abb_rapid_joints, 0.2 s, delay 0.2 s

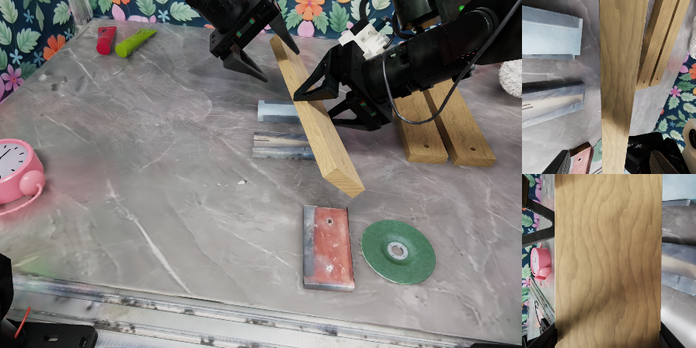R joints 29 89 54 -11 -28 40, 311 -41 122, 28 71 -65, 14 -70 -70, 62. L joints -24 114 97 -48 39 -43, 384 17 150, 4 -69 -72, 16 -71 69, 60. Camera -104 28 419, 69 1 -73, 4 -100 2
T_ROB_R: MoveAbsJ [29.2,89.5,53.7,-11.2,-28.4,39.8], vmax, fine, tool0;
T_ROB_R: g_MoveTo 61.9;
T_ROB_L: MoveAbsJ [-24.1,114.0,96.8,-47.6,38.7,-43.0], vmax, fine, tool0;
T_ROB_L: g_MoveTo 59.9;

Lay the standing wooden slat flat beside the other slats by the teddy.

T_ROB_R: MoveAbsJ [24.9,96.3,65.4,-26.7,-17.3,32.2], vmax, fine, tool0;
T_ROB_R: g_MoveTo 20.5;
T_ROB_L: MoveAbsJ [-22.4,94.1,82.7,-53.4,15.1,-24.9], vmax, fine, tool0;
T_ROB_L: g_MoveTo 93.0;
